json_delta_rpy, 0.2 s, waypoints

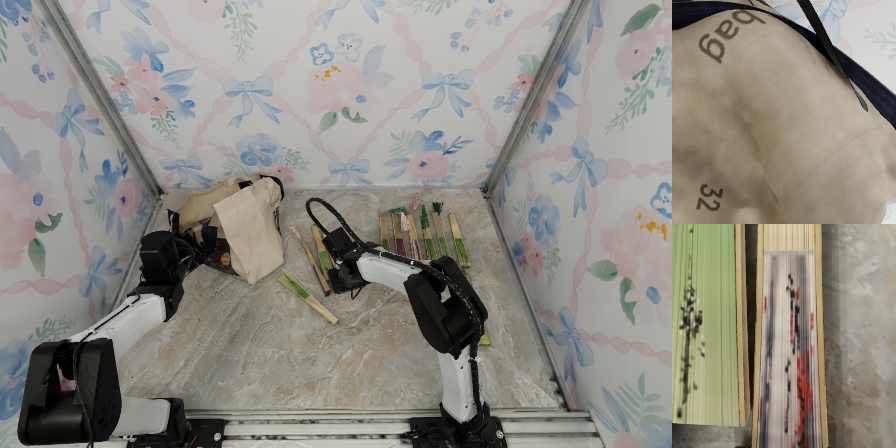R 372 -70 17, 32 10 -94, 31 -95 0, 32. L 426 330 178, 94 10 -33, 25 47 85, 7. Camera -120 -40 889, 63 0 -78, -1 -100 0

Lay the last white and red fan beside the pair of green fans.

{"right": {"position": {"x": -0.1, "y": -0.1, "z": 6.3}, "rotation": {"roll": 0.0, "pitch": 0.0, "yaw": 0.5}, "grip": 0.00}, "left": {"position": {"x": 0.0, "y": -0.1, "z": 0.2}, "rotation": {"roll": 0.0, "pitch": -0.1, "yaw": 0.0}, "grip": 0.00}}
